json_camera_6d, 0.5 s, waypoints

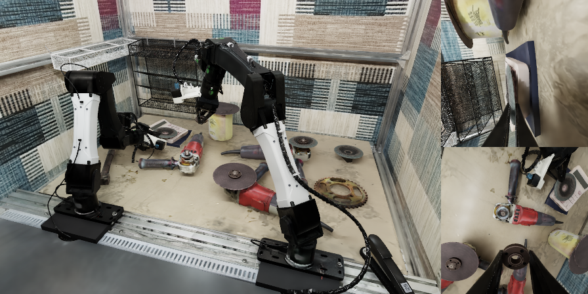R -65 -100 984, -29 75 60, -8 -64 76, 39. L -265 -50 1233, 57 -11 81, -24 93 29, 9. Camera 600, -1 -88 -48
{"right": {"position": [-0.065, -0.100, 0.984], "rotation": [-0.953, -0.176, -0.247, -0.080, -0.640, 0.764], "gripper": 0.039}, "left": {"position": [-0.265, -0.050, 1.233], "rotation": [0.787, 0.358, -0.502, -0.236, 0.927, 0.291], "gripper": 0.009}}

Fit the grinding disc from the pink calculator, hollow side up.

{"right": {"position": [-0.065, -0.100, 0.984], "rotation": [-0.953, -0.177, -0.247, -0.080, -0.640, 0.764], "gripper": 0.000}, "left": {"position": [-0.268, -0.064, 1.215], "rotation": [0.792, 0.369, -0.486, -0.234, 0.919, 0.316], "gripper": 0.000}}
